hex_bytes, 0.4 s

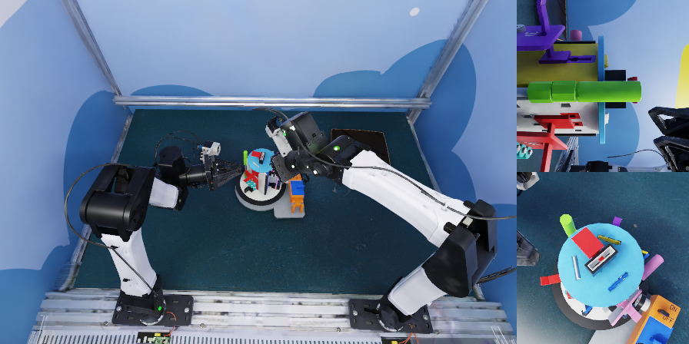R 53 618 456, -36 77 53, 83 1 56, 30. L -64 688 482, 98 3 18, 3 -100 1, 13. Camera 847, 0 82 57, 100 0 0

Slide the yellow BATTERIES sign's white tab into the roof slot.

5A2B068394E27B9C7C9DE80E7F98048048067FADBA
